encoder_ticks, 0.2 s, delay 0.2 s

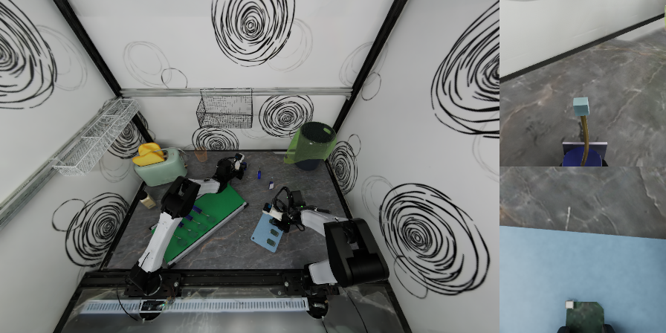R joints 8 86 32 -19 -27 -54, 250 -193 17, 20 48 -85, 91 -41 -1, 22. L joints -27 149 98 33 9 2, 588 -38 44, 76 -58 -30, -61 -79 0, 19. Camera -55 -71 801, 64 0 -77, 0 -100 0
2136,3029,2417,1835,1746,1439,22,1736,3741,3164,2424,2153,2074,19

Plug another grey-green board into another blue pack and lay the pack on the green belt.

2137,3030,2609,1541,1684,1557,0,1732,3579,3005,2430,2133,2140,0
